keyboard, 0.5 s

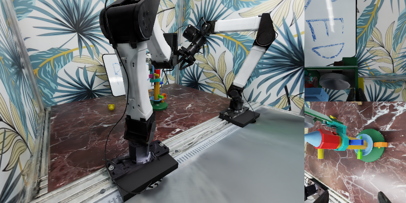R 153 94 808, -64 77 -8, 59 55 59, 58. L 8 43 759, -40 -1 92, 0 -100 -1, 4. Camera 349, 0 36 93, 100 0 0

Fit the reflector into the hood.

R> x1 L> f2 x4
